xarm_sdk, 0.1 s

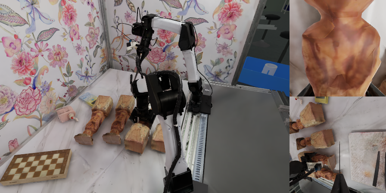R 368 -300 236, 15 46 -88, -11 -87 -47, 2. L 237 16 31, -1 2 -100, -100 -4 1, 77. Camera 11 595 675, 28 -75 -59, -94 -34 -1
right.set_servo_cartesian([367.9, -299.6, 236.4, -151.6, -4.7, -9.5])
right.set_gripper_position(14)
left.set_servo_cartesian([236.5, 16.0, 31.3, 179.5, 0.9, -88.0])
left.set_gripper_position(688)

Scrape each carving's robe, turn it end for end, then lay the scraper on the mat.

right.set_servo_cartesian([367.8, -299.5, 236.4, -151.6, -4.7, -9.5])
right.set_gripper_position(0)
left.set_servo_cartesian([237.6, 11.6, 30.4, 179.8, 0.2, -87.9])
left.set_gripper_position(849)
